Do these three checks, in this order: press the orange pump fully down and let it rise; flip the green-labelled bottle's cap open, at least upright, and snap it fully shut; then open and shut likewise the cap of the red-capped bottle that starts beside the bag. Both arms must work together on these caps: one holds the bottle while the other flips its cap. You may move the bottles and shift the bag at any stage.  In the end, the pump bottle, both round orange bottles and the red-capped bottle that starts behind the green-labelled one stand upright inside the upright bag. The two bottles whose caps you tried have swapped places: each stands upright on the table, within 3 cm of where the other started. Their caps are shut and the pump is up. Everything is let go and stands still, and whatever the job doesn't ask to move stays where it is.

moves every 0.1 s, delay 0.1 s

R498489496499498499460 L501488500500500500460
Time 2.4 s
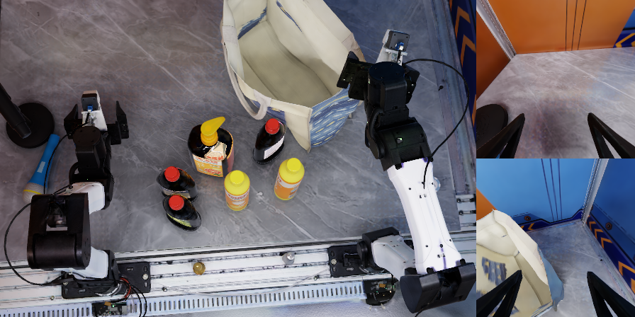C575 R563764369509552585598510483091 L413823369487538591599509511092

R496479491498497499460 L502476499499501500460
R492476482497492498479 L508462498499503500460
R488479475496488496500 L514452499498505500460
R485490469493485495500 L518457496495506500460
R484495467492484495500 L525469491490509501477
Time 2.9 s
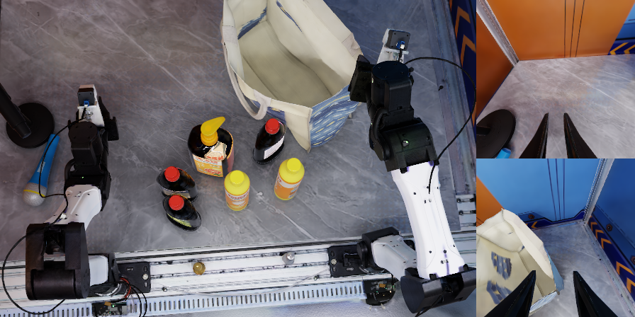C575 R561759364503556583599508491051 L416808369489536593599509509005

R483496467493484495500 L529479486487510501495
R483497469494484495500 L532482484485512501500
R483498471494483495500 L533479482486512501500
R484498473494483496500 L532476481486512502500
R484497475494483496500 L532476479487513502500
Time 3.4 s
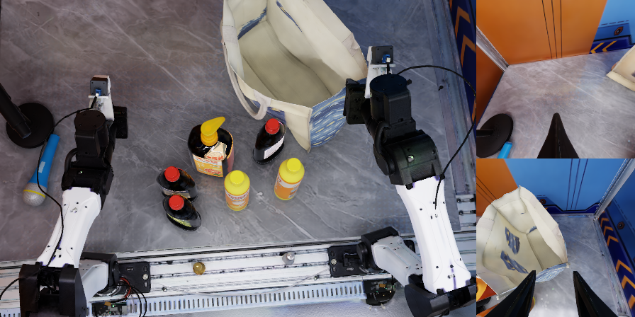C575 R555760354492564577600503509051 L428796365501547588599510494000

R483497475494483496500 L531476478487513502500
R482497476494483496500 L530476477487513502500
R482498476494483496500 L530475476488512502500
R482500477493483495500 L530473475488512502500
R482502477493483495500 L529473474488512502500
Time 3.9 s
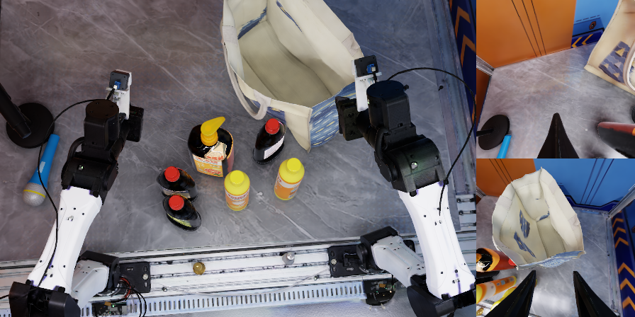C575 R549760346480570569596500528051 L440785358513558581597510477000

R482503477493483495500 L528473475488512502500
R482505475493483495500 L528477475487512503500
R482505474493483495500 L529482474486513503500
R481506473493484494500 L529484473486513503500
R481507472493484494500 L530484472486513503500
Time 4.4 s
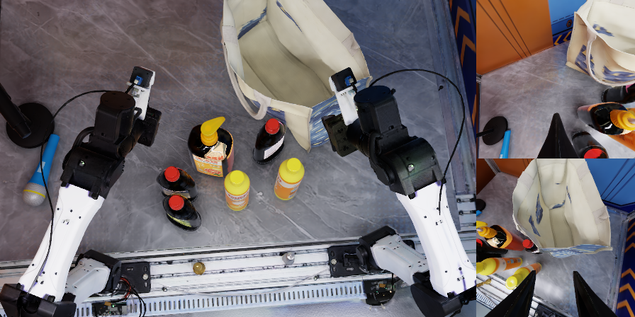C575 R541763338472577557588498547051 L452771351524566571592509461000

R481508470493484495500 L532485472486513503500
R483509470493485495500 L533486472486513503500
R483509469493486495500 L532492473486512504500
R484509471493487496500 L530498475487510503500
R487509474494489496500 L526502477488508503500
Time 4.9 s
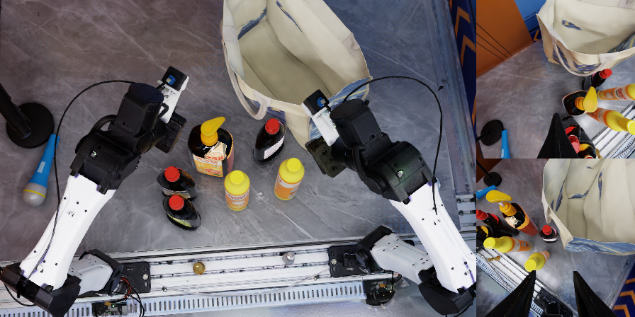C575 R533767327466583544576497564051 L467764343533575557582506444000

R490508479495492497500 L520502481489507503500
R493507483495494497500 L514500486492505502500
R496507486495496497500 L512500488493503501500
R497507488496497497500 L511502489494503500500
R497506489496497498500 L511502491495503500500
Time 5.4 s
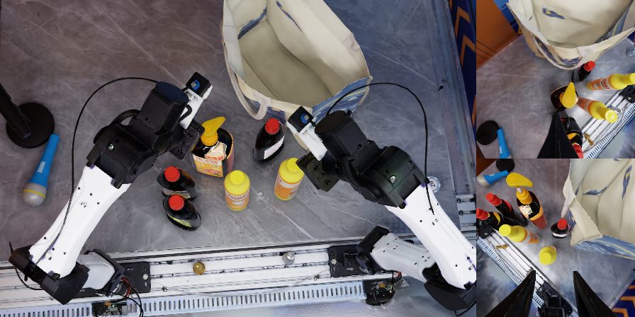C575 R529769322465586537570498572051 L474765338534581547578504437000

R498505490497497498500 L510501493496502500500
R499506491497498498500 L510500494496502500500
R498506490496497498500 L510499494496502499500
R498506490496498498500 L510500494496502499500
R499505491497498498500 L507500494497501499500
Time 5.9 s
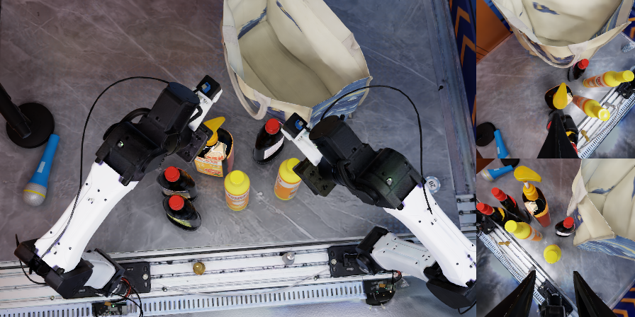C575 R527770319464587534567498574051 L477766337535583543576503435000

R499504493497499498500 L505499495
R501504495497500498500 L503498497
R502504496 L502498498
R502503497 L502498498
R502502497 L502497498
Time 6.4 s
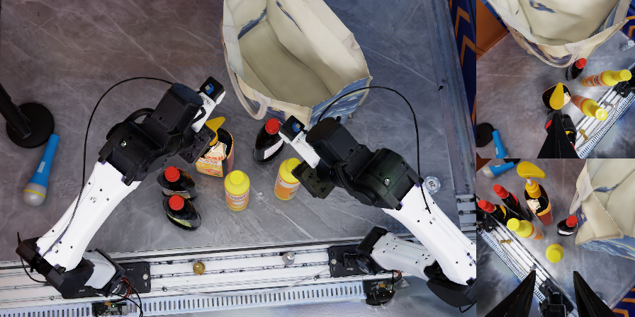C575 R527770318465588533567499575051 L478766336535584542575502434000

R501502497 L502498498
R501501498 L502499498
hold
hold
hold
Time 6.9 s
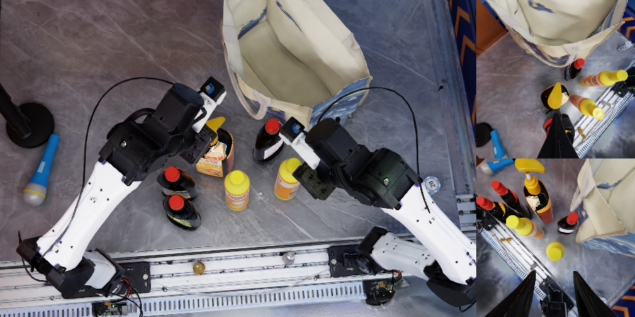C575 R527771317466589531567499575051 L478765335536584541575501434000

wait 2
R495513504497500496500 L503506505498501503500
R492528507493500492500 L505514509495501505500
R489539509490500489500 L507521513493500507500
R489538509493500492500 L503526508492500507500
R490529509498500497500 L500526502493501507500
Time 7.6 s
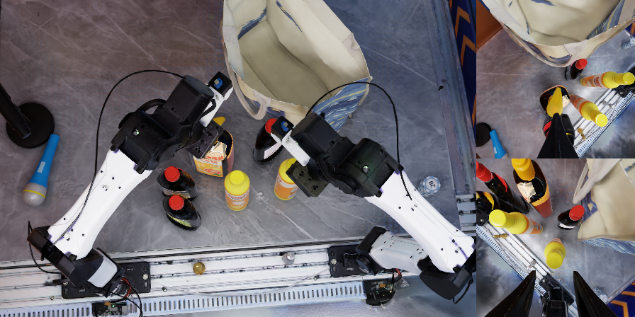C575 R525781319476595522567500574051 L481771339531588536575500434000

R492517507 L494525495493501507500
R492509506503499503500 L491529491492501508500
R494503505503499503500 L488534488490501509500
R495500504502499502500 L487534487489501510500
R497499502 L487533487489501510500
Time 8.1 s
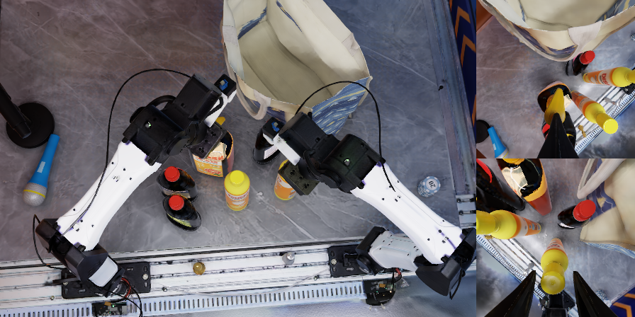C575 R524786321476595522567500574051 L481775338528590533575500434000

R498499501 L486538485487501511500
R498499501 L484542483486501512500
R498499501 L483544481485501513500
R498499501 L482543480485501514500
L481541479485501514500
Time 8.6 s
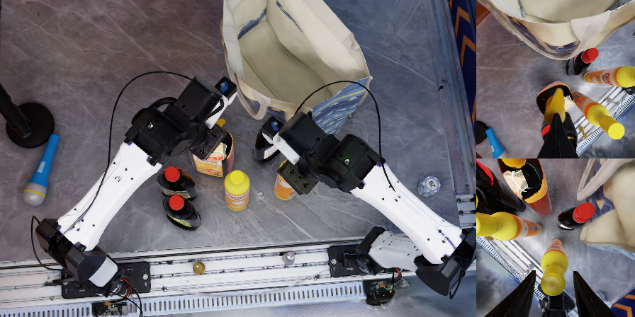C575 R523786321476594522567500575051 L481778338528590532575500434000

L479544478483501515500
L478546477482501516500
L476548475480501517500
L476550473479501518500
L476550473479501519500
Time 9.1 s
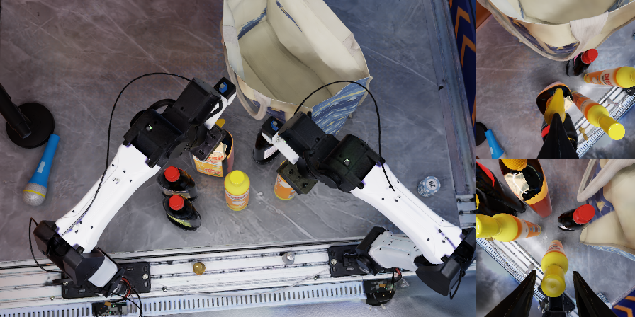C575 R523786321475594522567500575051 L481778338529590533575500434000

L476550473479501519500
L475550473479501519500
L475549474479501518500
L475550474479501519500
L475549473479501519500
L476550473479501519500
L475549473479501519500
R500500500500501500460 L479540479483501515500
R500500500500501500460 L484530485486500512500
R501500500500501500469 L489517490490501509500
R501500501500501500471 L494505495494501506500
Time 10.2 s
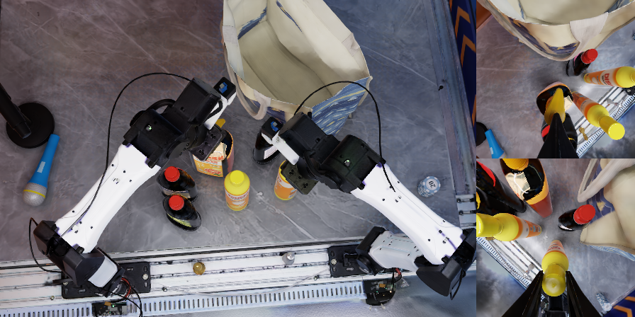C575 R523786321475594522566500575030 L481778338528590532575500434000

R501500501500501500471 L494506494495501505500
R501500501500501500471 L496502497497501503500
L499500501499501502500
L500489501502501499500
L500481501505501496500
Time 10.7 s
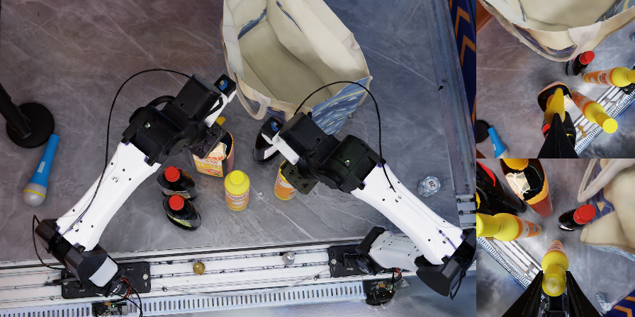C575 R523786321475594522566500575030 L481774338528590533575500434000

L499477500507501495500
L498477499507501495500
L497479499507501495500
L497478499508501494500
L498479500509501494500
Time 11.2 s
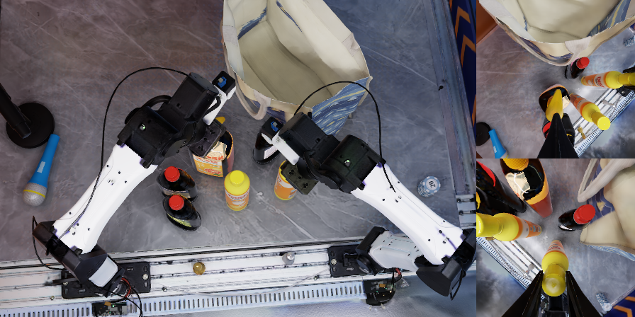C575 R523786321475594522566500575030 L481770338532587536575500434000

L499480500509501494500
L499483501509501494500
L499486501508500494500
L498487502508500494500
L499488502507500495500
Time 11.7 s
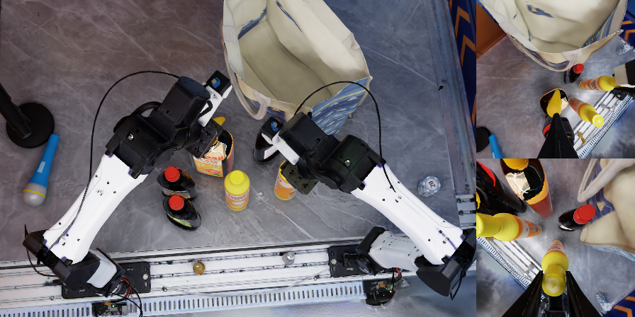C575 R523786321475594522566500575030 L481765338538582543575500434000

L499490502506501496500
L499493502504501498500
L499495501503501498500
L498496501503500499500
L498496501503500499500
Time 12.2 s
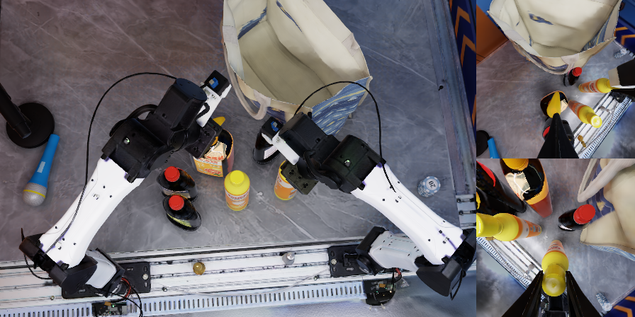C575 R523786321475594522566500575030 L482763339540580544575500434000

L498496501503500499500
L498497501
L498498501
L498500501
hold
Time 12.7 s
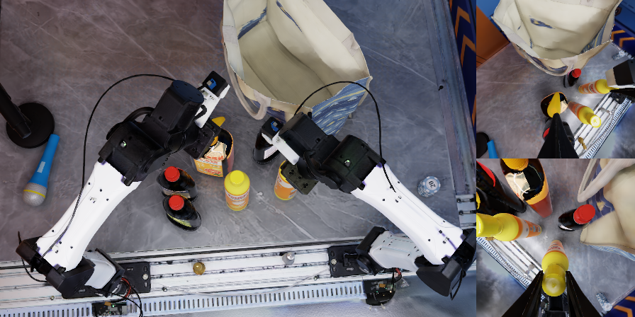C575 R523786321475594522566500575030 L481762338541579546575500434000

hold
hold
hold
R497486502503499503490 L491502502502498499500
R494472504505499506490 L482503504503497498500
R497458501507500509490 L473503505505495497500
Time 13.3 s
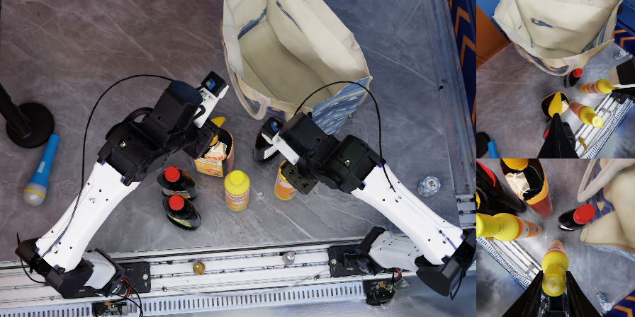C575 R523786321475594522566500575030 L478764339540579547576501435000

R499445498510500512490 L472500506507495495500
R499438497512499515490 L474501506508496495500
R499448497511499513490 L485499506506498496500
R501448495512499515490 L485500507507498495500
R502448494513499517490 L481502508508497494500
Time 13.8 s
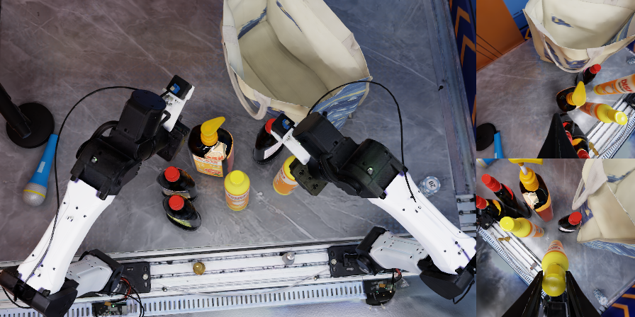C575 R526772318468591528567500574030 L466765341538573557581503442000

R502446494514499519490 L476505507507496495500
R501437494517499522490 L474501507509496494500
R498432495518499525490 L475499508511497493500
R496435498518499524490 L477502507509498494500
R494433501518499524490 L479500507509498494500
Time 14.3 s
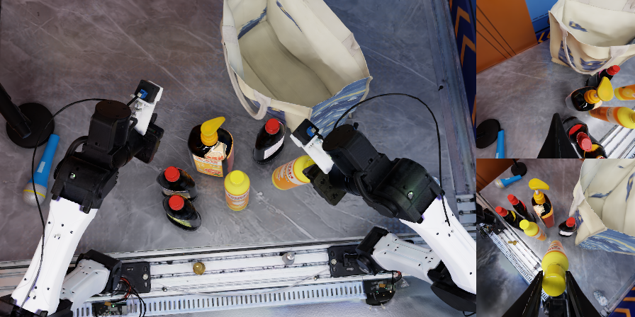C575 R530759314456582538567502574030 L451770342535566567588503452000

R492430504518499524490 L481499508510498494500
R491424505519499524490 L479502508510498494500
R490435507517499521490 L488499506508500496500
R489434510517499521490 L488498506508500496500
R488433513517500520490 L486499507509500495500
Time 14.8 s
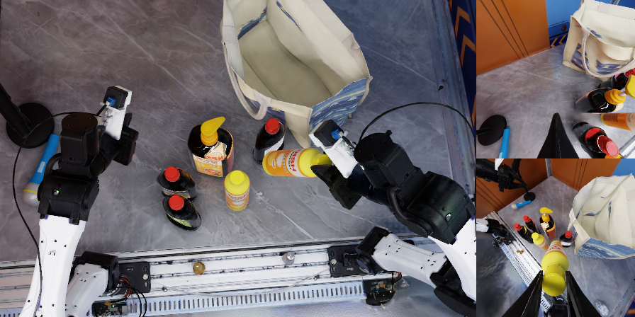C575 R531745312446571546567504574030 L442772344532558575591503458000

R488424515519500522490 L478503506509498495500
R487431512519499520490 L486500505508499496500
R488430514521499520490 L485498505510499496500
R488429517521499519490 L478500506511498495500
R488432518520500518490 L477502505510498495500
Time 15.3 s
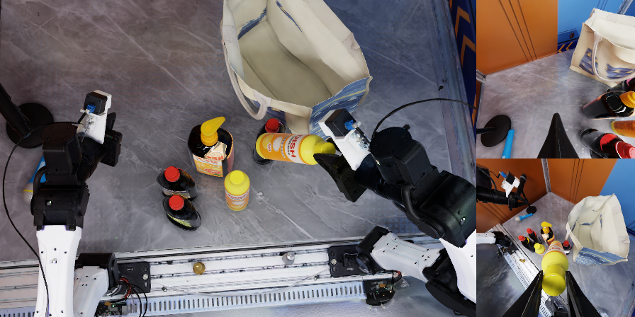C575 R531732316442562553570505571030 L428777346526548584595502469000

R489430523522500517490 L476501506511498495500
R491430525523500516490 L476500506513499495500
R492434523522500515490 L480499505512499496500
R493438529523501513490 L483497505511500497500
R494442534523501511490 L486494505511501497500
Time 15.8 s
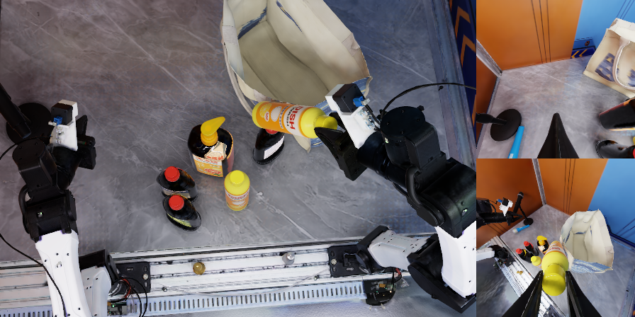C575 R530723324442556559573504568030 L417780346521540590597500478000

R495450542521502508490 L491494505509502498500
R495457546520502506490 L498494504506503499500
R493460533520499506490 L506492503504505499500
R492464527518498506490 L506494503503504499500
R491463523518497507490 L506496502502504499500
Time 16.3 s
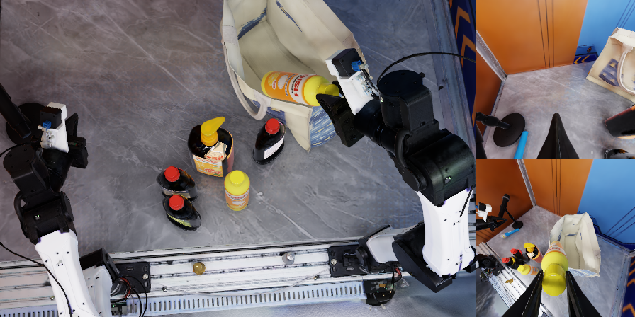C575 R532724337450559563579501562030 L414780347520534592598500479000

R491465525517498507490 L506497502501503499500
R491465526517498507490 L504498501
R490465524518498507490 L502499501
R490464521518497507490 L502500501
R489463519519497508490
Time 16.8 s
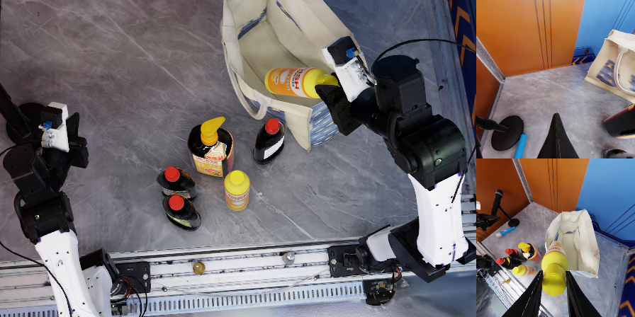C575 R532728342452563562580501560030 L415779347522532592597500477000

R489462520519497508490
R489462521518497508490
R490461521519497508490
R489461522519497508490 L500498501
R490458518520497508490 L499498500
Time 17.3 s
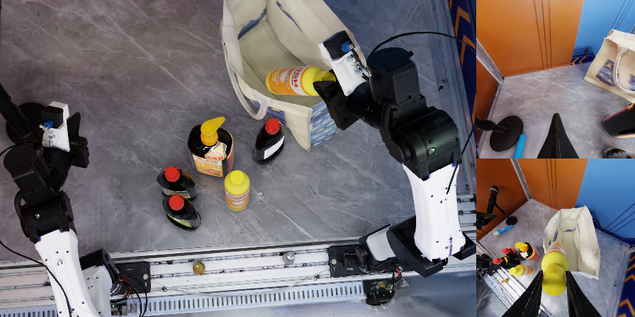C575 R532730345454565560580501560030 L415779348522533592597499477000

R489457516520497509490 L499498500
R489456515520497509490 L499498500
R490456514521497509490 L499498500
R490455514521497509490 L499498500
R490455513521497509490 L499498500
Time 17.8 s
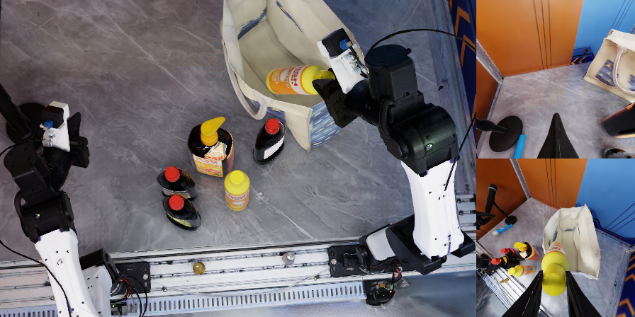C575 R532731345454566560580501560030 L415779348522533592597499477000

R491456513520497509490
R491459512519497509490
R492466512516498508490
R493474511513499506490
R496479509510500505490
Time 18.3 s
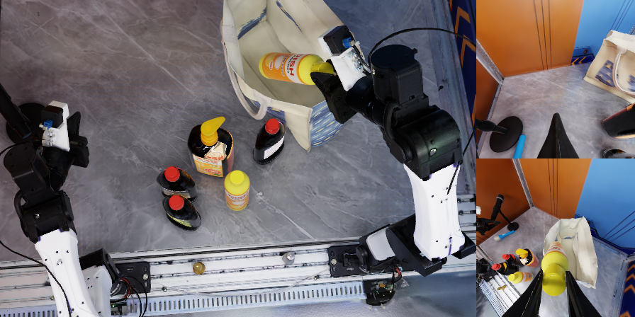C575 R530724347449557565578498562030 L415779348522532592597499477000

R498483507508500503490
R499487504506500503490
R500490503504500502490
R500493502503500501490
R500496500
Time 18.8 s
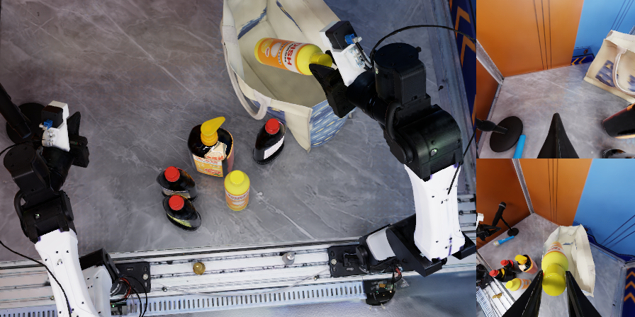C575 R530721349448551568578497562030 L415779348522532592597499477000

R500497500
hold
hold
hold
R499504501
